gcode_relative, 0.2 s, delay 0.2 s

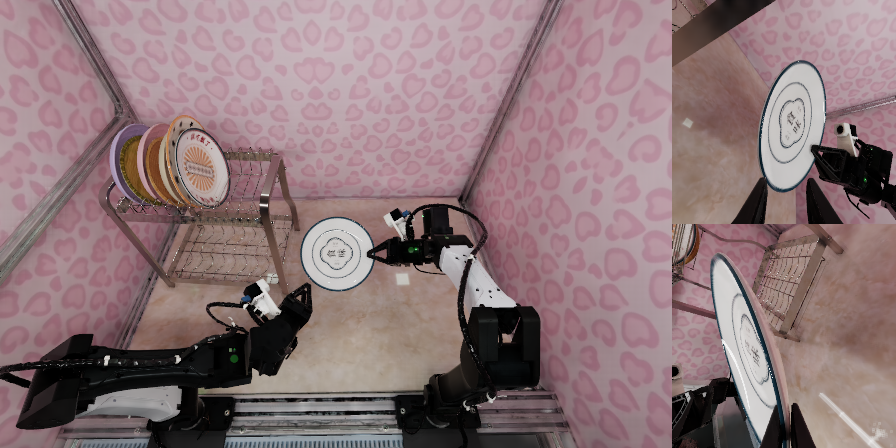R 335 -155 217, 23 88 -42, 37 -48 -80, 5. L 217 18 238, 92 -33 -19, 3 -44 90, 30. Camera -122 -60 890, 64 0 -77, -1 -100 -1

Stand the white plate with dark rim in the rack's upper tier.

T1 G91 G1 X0.4 Y-0.2 Z-0.4 A-0.1 B0.1 C0.0 S0.0
T2 G91 G1 X-0.1 Y-4.1 Z-3.6 A-1.0 B0.0 C-0.2 S30.3
